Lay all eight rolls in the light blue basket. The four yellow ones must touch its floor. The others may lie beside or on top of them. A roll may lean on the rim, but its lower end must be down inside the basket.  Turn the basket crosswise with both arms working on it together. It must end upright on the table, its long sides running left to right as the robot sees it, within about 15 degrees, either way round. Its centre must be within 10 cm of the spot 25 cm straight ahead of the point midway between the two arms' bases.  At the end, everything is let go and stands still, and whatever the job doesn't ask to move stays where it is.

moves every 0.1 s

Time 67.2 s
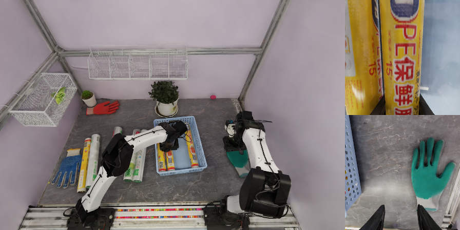C550 R576684350498598518600500508046 L498713367496597524599501511038

L502498499
L502498500
L502498500
L502498500
L502498500
L502498500
L501498501
L501498501
L501498501
L501498501
L501498501
L501499501
L501499501
L501499501
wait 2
L500499501500500500514
L500499501500500500508
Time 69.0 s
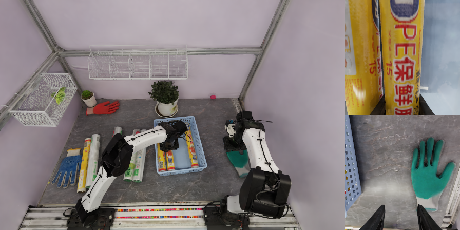C550 R576684350498598518600500508046 L498713367497597524599501511043

L500500501500500500507
L499502499
L498505499
L498505498
L498505498
L498496498
L498487498
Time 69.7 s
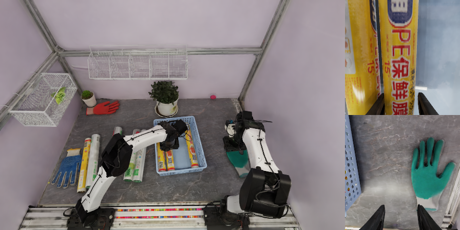C550 R576684350498598518600500508046 L499711367497597524599500511046

L498462499
L500441500
L499441499
L495453496
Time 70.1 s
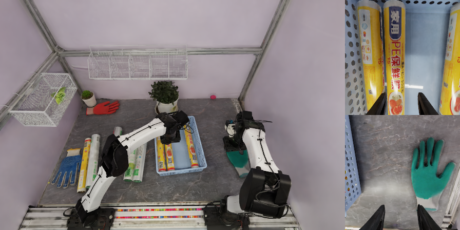C550 R576684350498598518600500508046 L501697370500596527599497511046

L478471487496500504500
L466478482495500505500
L458487479496500504500
L455491482498500502500
